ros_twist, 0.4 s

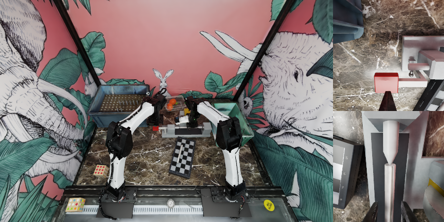R 398 -114 81, -1 13 -99, 100 2 -1, 32. L 376 112 136, 13 1 -99, 2 -100 -1, 0. Camera -120 43 879, 64 0 -77, 0 -100 0

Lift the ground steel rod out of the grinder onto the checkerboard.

right_twist: {linear: {x: -0.002, y: 0.003, z: 0.001}, angular: {x: 0.00, y: -0.01, z: 0.00}}
right_gripper: {position: 0.000}
left_twist: {linear: {x: 0.000, y: 0.000, z: 0.000}, angular: {x: 0.00, y: 0.00, z: 0.01}}
left_gripper: {position: 0.001}
